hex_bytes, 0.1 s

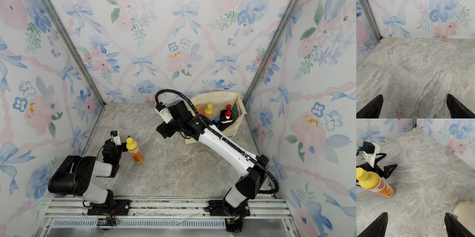R -66 586 438, -58 65 49, 64 -1 77, 74. L -349 795 489, -10 29 95, 100 2 9, 92. Camera 889, 1 78 63, 100 -1 0

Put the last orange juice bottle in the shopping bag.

7FD7A083B82E7FC7F0306800800800800800800000
